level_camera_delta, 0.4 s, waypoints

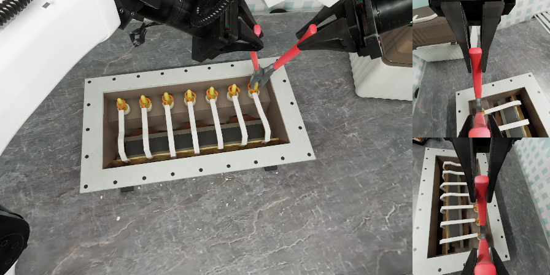R 154 303 308, -78 62 12, -2 -21 98, 15. L 75 302 305, 83 54 11, -2 22 -97, 15. Camera 565, 1 91 42, 100 -1 0

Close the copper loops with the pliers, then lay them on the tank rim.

R487503500495498504485 L507502497497503498485
